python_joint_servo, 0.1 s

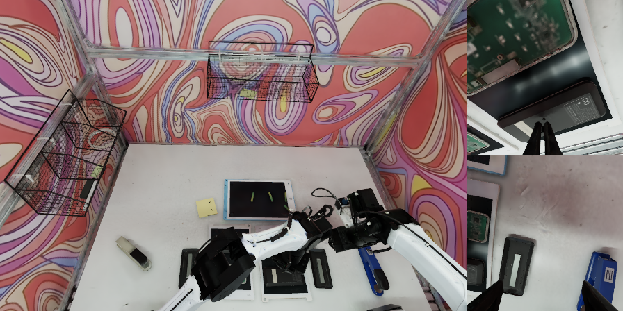R joints 10 70 51 -57 0 0, 238 -265 116, 23 4 -97, 17 -99 0, 80. L joints -64 132 110 -71 2 -33, 184 -84 43, -8 5 -100, -50 -87 0, 2. Camera -87 114 894, 66 -4 -75, -3 -100 3
right.servo_j([0.181, 1.229, 0.889, -0.987, 0.005, -0.001])
right.gripper.move(0.080)
left.servo_j([-1.120, 2.306, 1.916, -1.244, 0.041, -0.578])
left.gripper.move(0.002)

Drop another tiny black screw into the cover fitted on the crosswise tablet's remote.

left.servo_j([-1.121, 2.349, 1.929, -1.244, 0.043, -0.581])
left.gripper.move(0.000)
